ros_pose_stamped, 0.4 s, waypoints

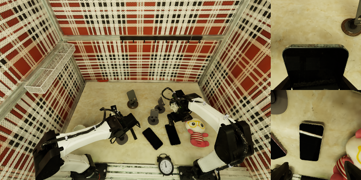R 267 -222 119, 0 1 -100, 29 -96 -1, 88. L 245 164 147, 64 25 -72, 35 -94 -2, 71. Camera -101 31 841, 66 3 -75, 3 -100 -1
right_pose: {position: {x: 0.2667, y: -0.2218, z: 0.1188}, orientation: {x: -0.989, y: -0.148, z: 0.002, w: 0.003}}
right_gripper: {position: 0.0882}
left_pose: {position: {x: 0.2449, y: 0.1644, z: 0.1470}, orientation: {x: -0.914, y: -0.162, z: -0.363, w: 0.075}}
left_gripper: {position: 0.0713}

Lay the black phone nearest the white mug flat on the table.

right_pose: {position: {x: 0.2668, y: -0.2220, z: 0.1181}, orientation: {x: -0.989, y: -0.150, z: 0.002, w: 0.000}}
right_gripper: {position: 0.0892}
left_pose: {position: {x: 0.2489, y: 0.1645, z: 0.1650}, orientation: {x: -0.909, y: -0.167, z: -0.376, w: 0.064}}
left_gripper: {position: 0.0579}
